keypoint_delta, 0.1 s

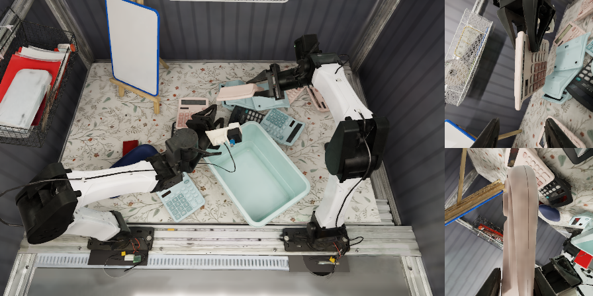R 87 630 531, -90 43 8, 19 54 -82, 29. L -19 632 436, 44 10 89, 37 89 -28, 45. Camera 870, 0 89 46, 100 0 0

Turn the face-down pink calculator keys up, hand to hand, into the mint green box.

R498492499507519479496488526 L500500500498496501502504499
